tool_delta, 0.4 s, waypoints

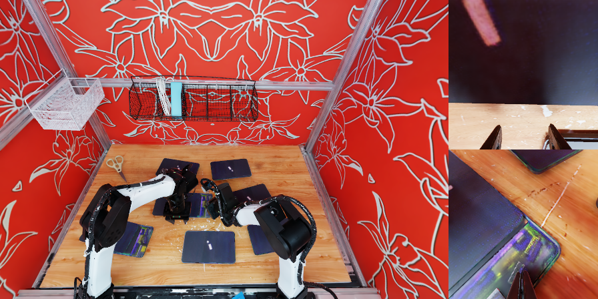R -42 841 488, -50 68 53, 73 0 68, 0. L -163 834 398, -1 99 -15, 100 1 2, 47. Camera 860, 2 71 70, 100 -3 0

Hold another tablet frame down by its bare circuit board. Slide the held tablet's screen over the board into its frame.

R493501502499497499500 L526414463501503507453
